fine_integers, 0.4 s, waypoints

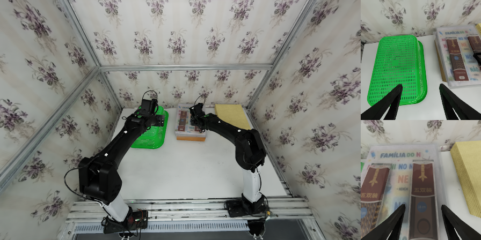R 508 -139 122, 67 -15 -73, -20 -98 2, 69. L 469 139 212, 67 -16 -73, -24 -97 -1, 69. Camera -40 43 786, 65 -6 -76, -10 -99 0
50817,-13861,12155,28229,-2822,11223,6882,46872,13882,21221,28230,-3428,11267,6949

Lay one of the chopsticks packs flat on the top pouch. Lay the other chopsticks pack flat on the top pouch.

49665,-13756,15240,28248,-2804,11171,7026,46872,13882,21221,28230,-3428,11267,7042
